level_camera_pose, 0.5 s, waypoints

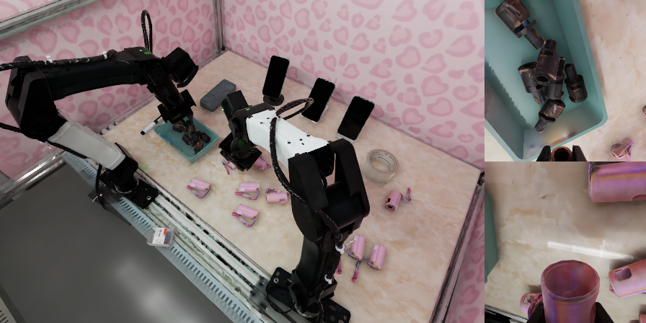R -20 636 453, -21 95 23, 78 30 -55, 30. L -171 612 588, 23 96 15, 86 -27 44, 13. Camera 733, 0 81 58, 100 0 0
R495659363479595523578530445030 L457653397523596515586473544013

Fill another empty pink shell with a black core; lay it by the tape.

R504658364465578551580553474000 L477645394554581525581442511000
